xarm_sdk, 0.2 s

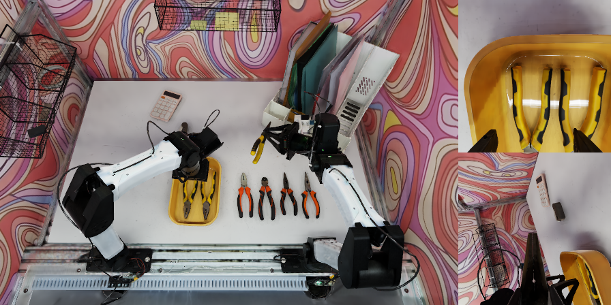R 338 -160 216, 53 78 -33, -31 -18 -93, 20. L 260 84 88, 19 8 -98, -5 -99 -9, 61. Camera -110 -45 933, 47 0 -88, 0 -100 0
right.set_servo_cartesian([338.4, -160.4, 215.8, -109.6, 8.6, -36.9])
right.set_gripper_position(190)
left.set_servo_cartesian([260.1, 83.9, 88.3, -174.5, -10.5, -4.2])
left.set_gripper_position(575)

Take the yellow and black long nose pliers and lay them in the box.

right.set_servo_cartesian([338.3, -160.4, 215.9, -109.6, 8.6, -36.9])
right.set_gripper_position(0)
left.set_servo_cartesian([269.6, 54.8, 108.4, -185.9, -14.9, -19.1])
left.set_gripper_position(571)
